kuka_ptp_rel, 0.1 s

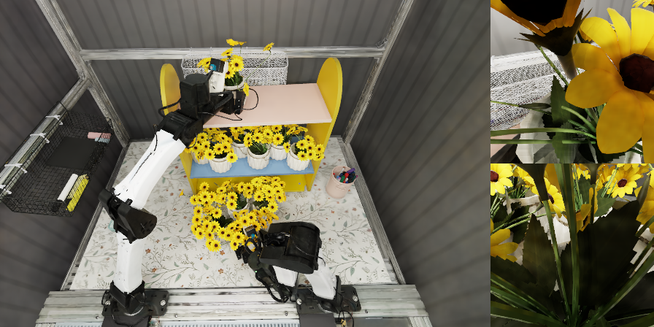R joints 68 116 11 83 44 14, 217 -54 37, 88 38 -29, 40 -92 2, 87. L joints -33 123 140 -26 -5 -1, 524 -14 457, 88 -46 -14, -46 -89 0, 91. Camera -123 -58 879, 63 0 -78, -1 -100 -2

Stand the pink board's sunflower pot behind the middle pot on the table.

R: PTP_REL {A1 -0.02, A2 0.13, A3 0.07, A4 -0.01, A5 0.25, A6 0.09}
R: GRIP(91.8)
L: PTP_REL {A1 0.04, A2 0.65, A3 1.06, A4 -0.43, A5 0.03, A6 0.01}
L: GRIP(91.8)
